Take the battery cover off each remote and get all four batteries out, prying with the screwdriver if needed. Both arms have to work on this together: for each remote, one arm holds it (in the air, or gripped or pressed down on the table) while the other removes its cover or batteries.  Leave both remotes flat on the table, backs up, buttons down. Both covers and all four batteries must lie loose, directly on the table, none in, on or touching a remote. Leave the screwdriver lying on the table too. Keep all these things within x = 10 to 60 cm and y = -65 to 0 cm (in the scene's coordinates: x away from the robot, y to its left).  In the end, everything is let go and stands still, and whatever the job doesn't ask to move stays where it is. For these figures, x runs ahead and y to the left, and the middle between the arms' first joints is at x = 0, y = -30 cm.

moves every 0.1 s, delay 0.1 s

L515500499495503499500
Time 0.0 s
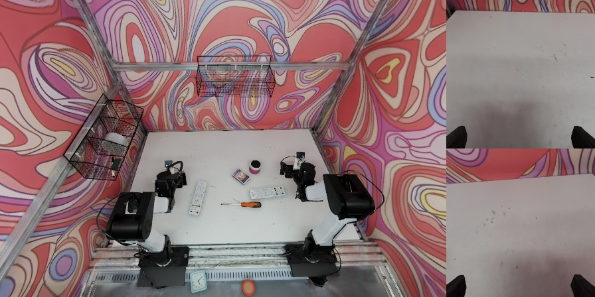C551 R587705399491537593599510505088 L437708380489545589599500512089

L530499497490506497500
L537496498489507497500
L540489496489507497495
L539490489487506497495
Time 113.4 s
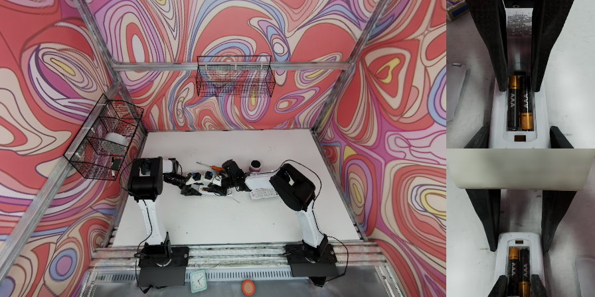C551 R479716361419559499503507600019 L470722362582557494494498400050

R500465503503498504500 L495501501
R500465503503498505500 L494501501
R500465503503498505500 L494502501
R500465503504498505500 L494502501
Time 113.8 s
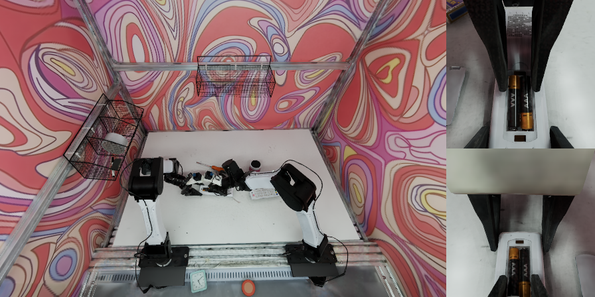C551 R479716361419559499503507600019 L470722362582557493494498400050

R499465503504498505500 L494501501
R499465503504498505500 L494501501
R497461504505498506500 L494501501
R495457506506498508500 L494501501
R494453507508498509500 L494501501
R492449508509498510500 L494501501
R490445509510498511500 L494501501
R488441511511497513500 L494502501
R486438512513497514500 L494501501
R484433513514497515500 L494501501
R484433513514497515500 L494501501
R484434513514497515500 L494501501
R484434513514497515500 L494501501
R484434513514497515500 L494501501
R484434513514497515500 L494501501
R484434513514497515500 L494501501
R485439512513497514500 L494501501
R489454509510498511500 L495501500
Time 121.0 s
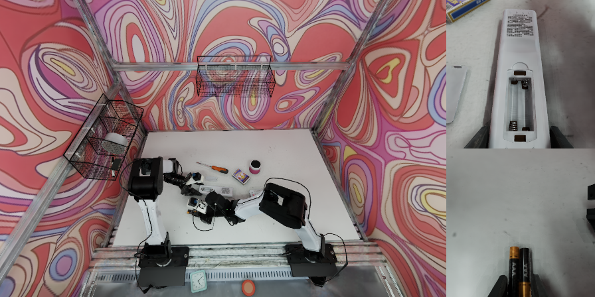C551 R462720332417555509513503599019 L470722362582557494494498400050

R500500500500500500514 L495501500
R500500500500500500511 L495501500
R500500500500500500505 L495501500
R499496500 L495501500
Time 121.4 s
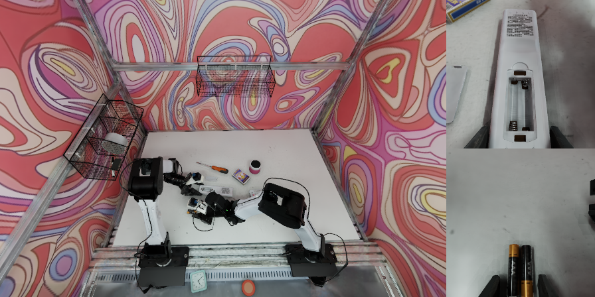C551 R463721332418556509513503599030 L470722362582557494494498400050

R498494500 L495501500
R498494500 L496501500
R498487500 L495501500
R498480500 L495501500
R498468500 L495501500
R498456500 L495501500
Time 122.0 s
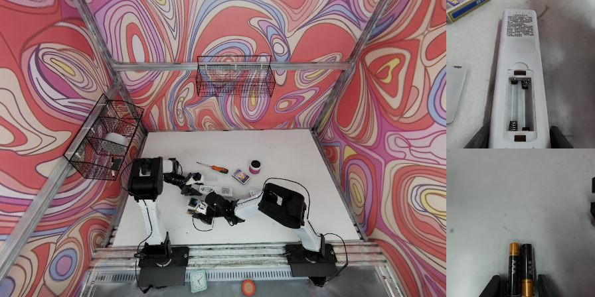C551 R463721331419558508513504599030 L470722362582557494494498400050

R506454513503500500500 L495501500
R514459525505500497500 L496501500
R523471532506500492500 L495501500
R532484536507500489500 L495501500
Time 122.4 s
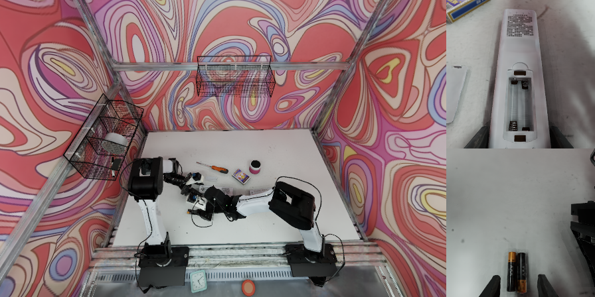C551 R465710336420559511514501599030 L470722362582557494494498400050

R536490534507498487500 L495501500
R537492530507497487500 L495501500
R525490520505496491500 L495502500
R526487519505495492504 L495501500
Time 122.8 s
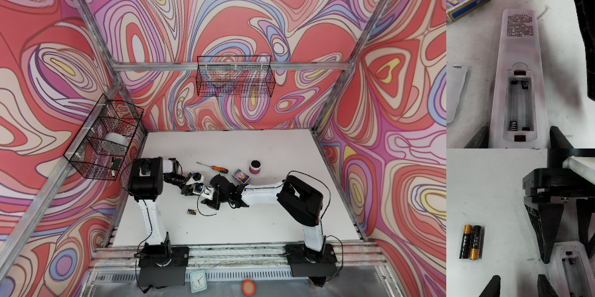C551 R476711347429569516516494599030 L470722362582557494494498400050

R529487519505495492500 L495501500
R536486523505495491500 L495501500
R528485519504496493500 L495501500
R529485516503495493507 L495501500
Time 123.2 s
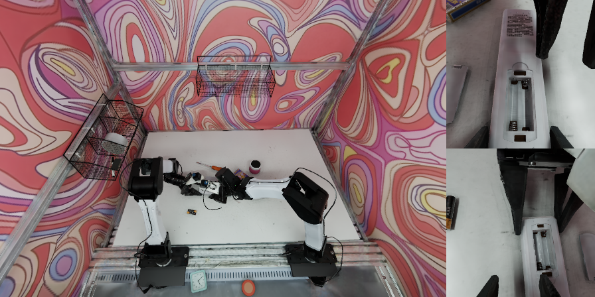C551 R485711355436575517515490598033 L470722362582557494494498400050

R532486513503494492507 L495501500
R540487515502494491500 L495501500
R532487513502495493500 L495501500
R533487511501495493507 L495501500
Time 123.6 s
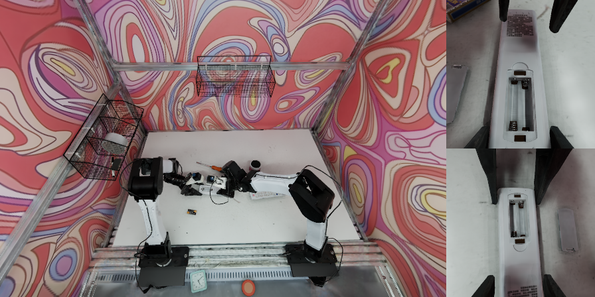C551 R495711360444581518512487598039 L470722362582557494494498400050

R534488507501493492507 L495501500
R542488507500493491500 L495501500
R533487506500494494500 L495501500
R535487504499494494507 L495501500
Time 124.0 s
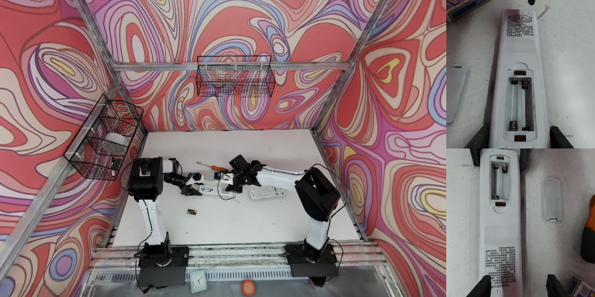C551 R506710365451585516508486599045 L470722362582557494494498400050

R536488501498493493507 L495501500
R543488500497492492500 L495501500
R535488500498494494500 L495501500
R536488496497493495507 L495501500
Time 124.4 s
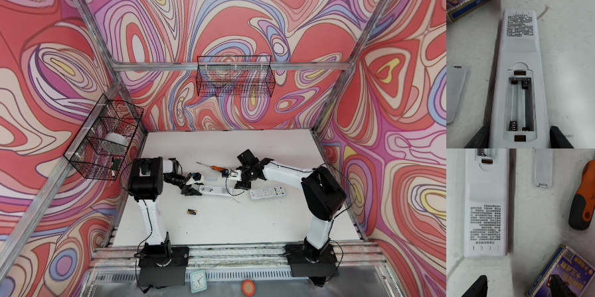C551 R518709368458589514505487599052 L470722362582557494494498400050

R537488492496492494507 L495501500
R544488491495491494500 L496501500
R535488493496493496500 L495501500
R536488489495493496509 L495501500
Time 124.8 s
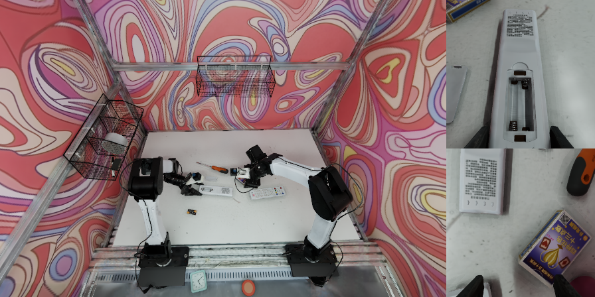C551 R529708369463592510501489599058 L470722362582557494494498400050

R536488484494492496509 L495501500
R543487482492491495505 L495501500
R534488485493493497500 L495501500
R533489481492492498509 L495501500
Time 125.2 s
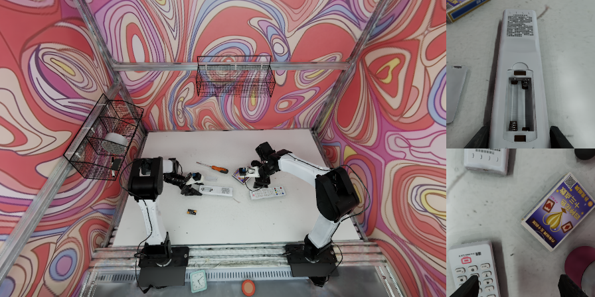C551 R541706368468595505497493600066 L470722362582557494494498400050

R531491477492491499509 L495501500
R532490475491492499505 L496501500
R531490477492493499500 L495501500
R523492477492493500500 L495501500
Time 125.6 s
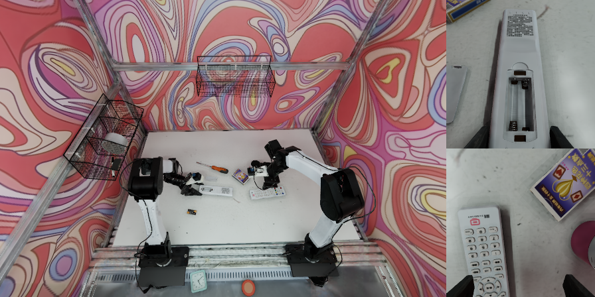C551 R550705366471596500492498600074 L470722362582557494494498400050

R516497478493494500500 L495501500
R512500479493495501500 L495501500
R510502480494496502500 L495501500
R511504480494496502500 L495501500
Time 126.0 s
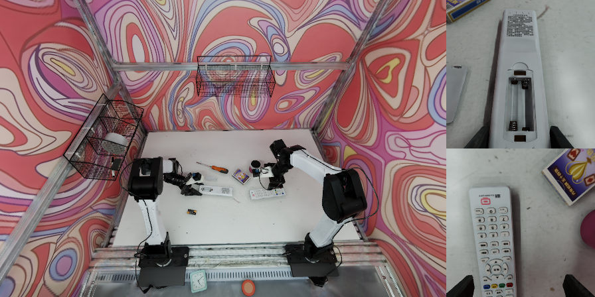C551 R554705364473596497489500599074 L470722362582557494494498400050

R510504480494497502500 L495502500
R509503482494497502500 L495501500
R508503482494497502500 L495501500
R506502483495497502500 L495501500
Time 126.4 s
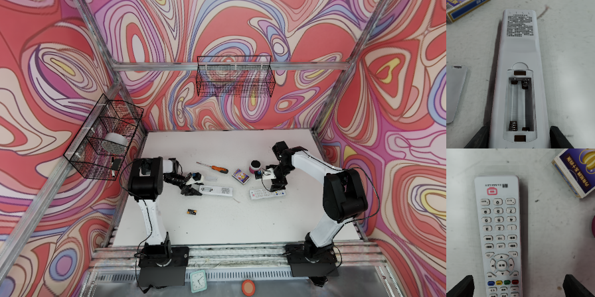C551 R557707363473596495488502599074 L470722362582557494494498400050

R505501483495498502500 L495502500
R503499484495498502500 L496501500
R502498486495498502500 L496501500
R502497486496499502500 L495501500
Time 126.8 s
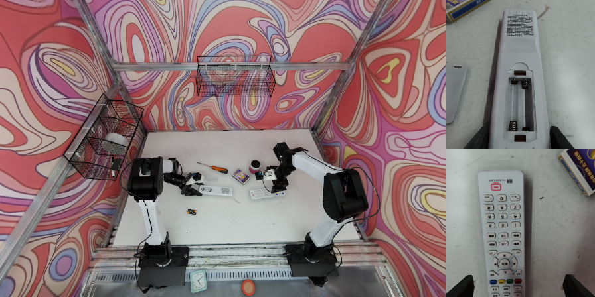C551 R558708362474596494487503599074 L470722362582557494494498400050

R502497486496499502500 L495501500
R502498488496499502500 L495501500
R501499491496499502500 L496502500
R500500494497499501500 L495501500
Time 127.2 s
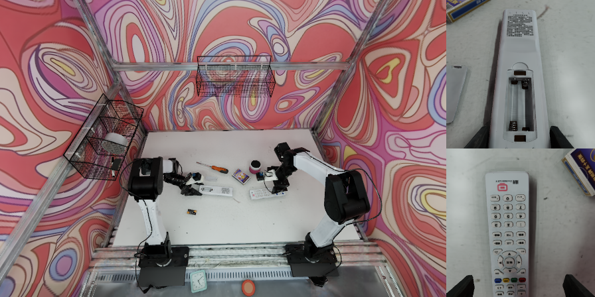C551 R558707360472596492486504599074 L470722362582557494494498400050

R500501496 L495501500
R500501498 L495501500
L495501500
L495501500
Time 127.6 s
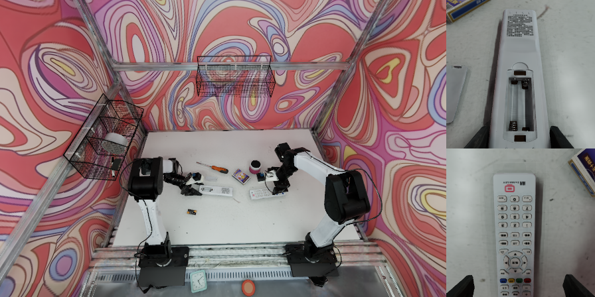C551 R558706359471595490485506599074 L470722362582557494494498400050

L495501500
R499513498 L495501500
R498523496 L496501500
R498525497 L495501500
R497523502 L495502500
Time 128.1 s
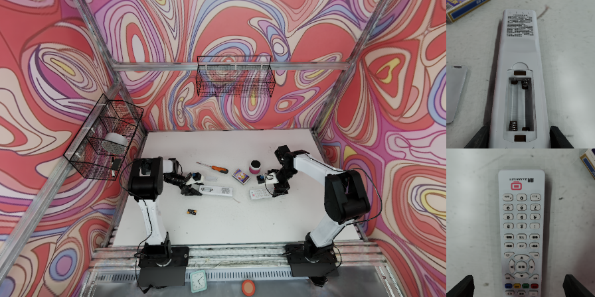C551 R559711356472595487485509599074 L470722362582557494494498400050

R496521507 L495501500
R496521506 L495501500
R496517505 L495501500
R496514505 L495501500
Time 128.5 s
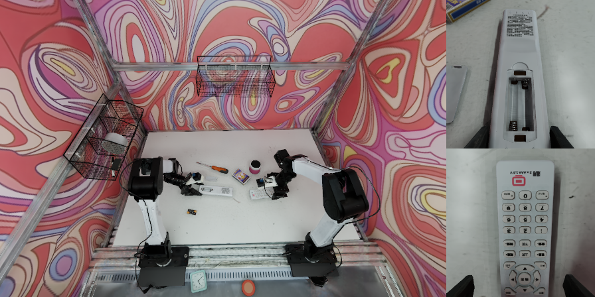C551 R559716356472595489485507599074 L470722362582557494494498400050

R496513504 L496501500
R497514503 L495501500
R497514502 L495501500
R497513502 L495501500
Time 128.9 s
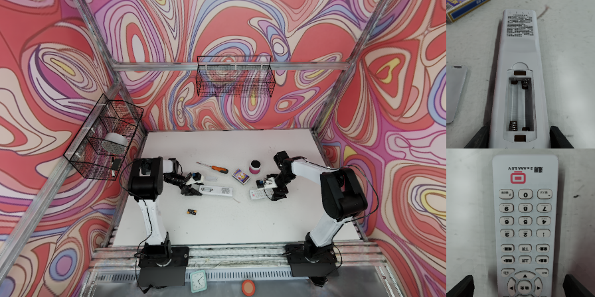C551 R559719356472595490485506599074 L470722362582557494494498400050

R497512502 L495501500
R497512502 L495501500
R497509502 L495501500
R497508502 L495501500
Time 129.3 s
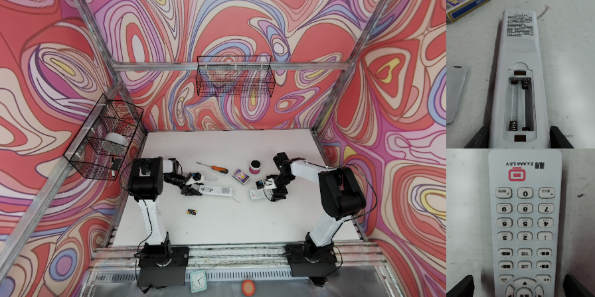C551 R559721357471595490485506599074 L470722362582557494494498400050

R497506501499500500460 L495501500
R497506501499500500460 L495501500
R497506500499500500460 L495501500
R497506500499500500460 L495501500
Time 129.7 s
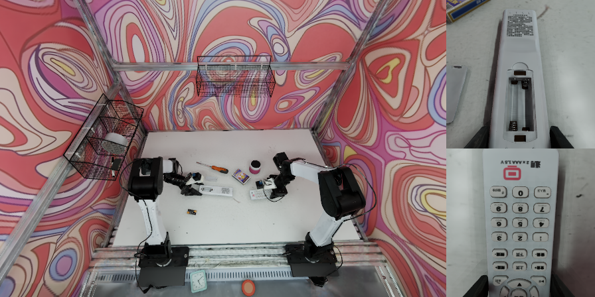C551 R559721357471595491485505599050 L470722362582557494494498400050

R498506500499500500460 L495501500
R498505500499500499460 L495501500
R498505500 L496501500
R498505500 L495501500
R499505500 L495501500
R499505500 L495501500
R499505500 L495501500
R499505500 L495501500
R499505500 L495501500
R499505500 L495501500
R499505500 L495501500500498501521
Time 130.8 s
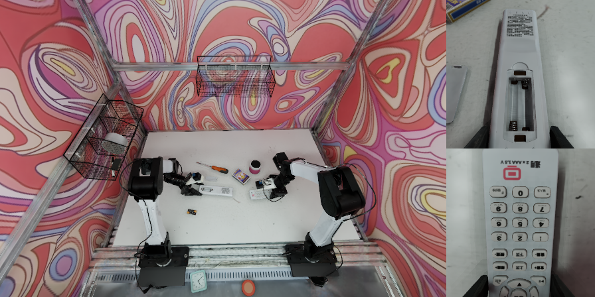C551 R558721357471595490485505599050 L470722362582557494494498400050

R499505500 L496501500500498501521
R499505499 L496501500500498500519
R499505499 L498499496
R499505500 L499499496
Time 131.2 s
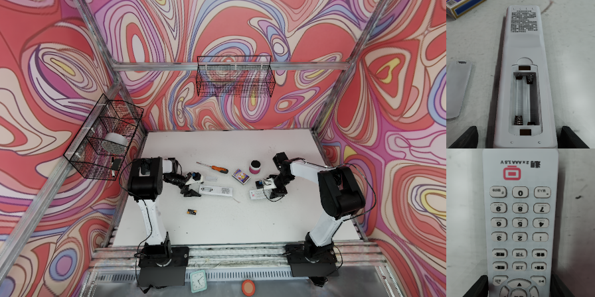C551 R558721357471595490485505599050 L469722364581558496495500400069

R499505500 L499499496
R499498500 L500491496
R499490500 L500484496
R499479500 L500472496
R500467501 L500460496
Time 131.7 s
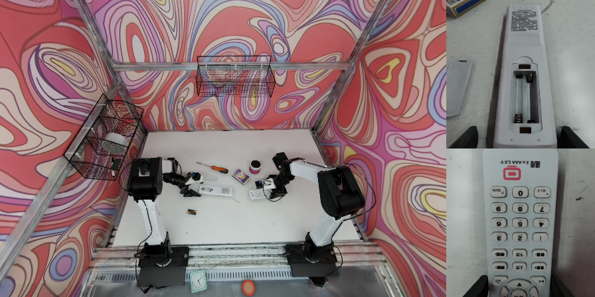C551 R558720357471595489484507599050 L468722363580560496495500400069

R497462514507502503490 L508450505494494496500
R493461525514502507490 L516443516490488494500
R494468523514502507490 L518452514489488493500
R491473530518502509490 L523458514485485491500
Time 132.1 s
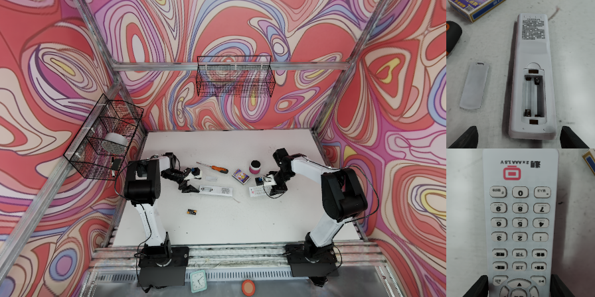C551 R557713359469595493484502599050 L467713368578563501502498400069

R489475538522502512490 L528461514481483489500
R488474545526503514490 L533458520480480487500
R488474547529503515490 L535454526481479485500
R489471548530502516490 L538451526480479482500
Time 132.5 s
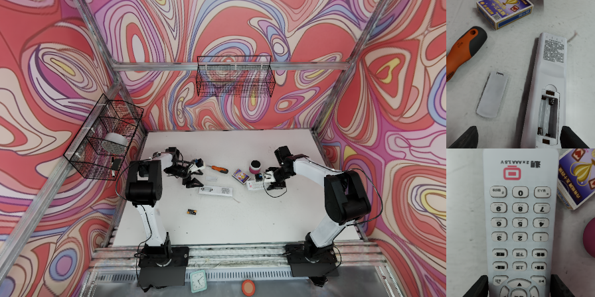C551 R554712367460591509486485598050 L472710373578563504520481404069

R488466548532501516490 L539448525480479480500
R489460548533501516490 L540447523480481479500
R490456547535500516490 L541445521479483478500
R491451545536499516490 L542442519479485477506
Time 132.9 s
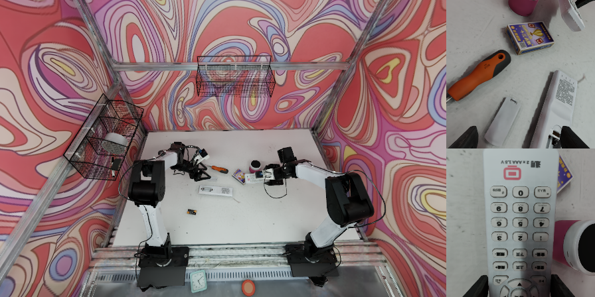C551 R551710376450582527490463592050 L481704379581558510538461416069

R493448543537499515490 L542441517479486477506
R494443539538499515490 L543442513478489476505
R494439535539498514490 L542442510478490476500
R495434531540497514490 L543440507478493476500
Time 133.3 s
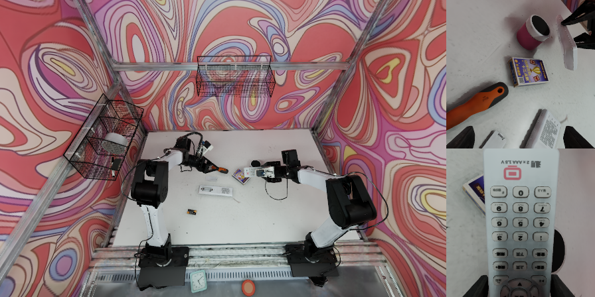C551 R549706383441568544494442581050 L491697385585551514547440434076

R497431528540497513490 L542440504477494476500
R499429522541497513490 L542439501477497476500
R500427518541497512490 L542439498477498477500
R501426511542496511490 L541439495477500477505
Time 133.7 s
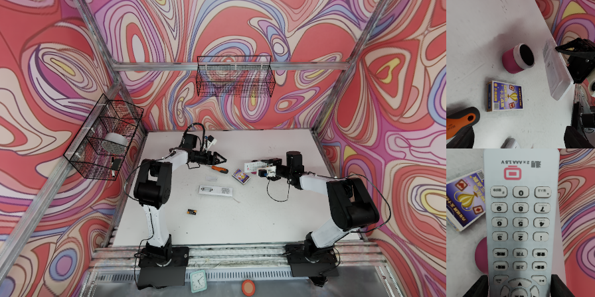C551 R548699387433549556499424565050 L501689388590542515544421457076

R501423507543496510490 L541440491476502478505
R503423500543496509490 L540440487476504479505
R503422495544496508490 L539440484476506479500
R504426490543496507490 L537443480478507481500
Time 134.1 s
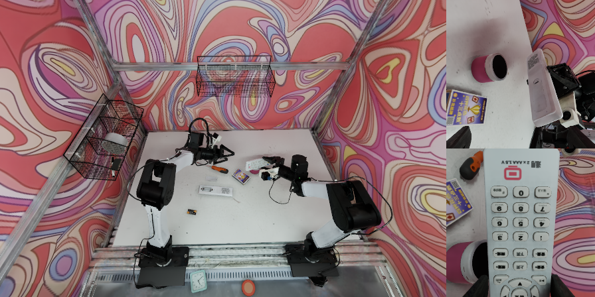C551 R548690387427528562502410544050 L511680389594532512534408481082

R505431488540497506490 L533447478480508483500
R505437488537497505490 L528452477483509485500
R505444493531499504490 L519459480490509487500
R505451497525500504490 L515465478494510489500
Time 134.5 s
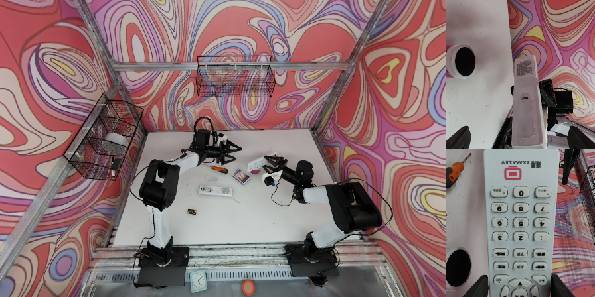C551 R548682383423511563505403523050 L519673387597524508524403500082

R505459500519502503490 L513470476497510491500
R506466501515503503490 L513474473497510492500
R507471502512503502490 L513476471498510493500
R507472502512503502490 L512474472499510493500
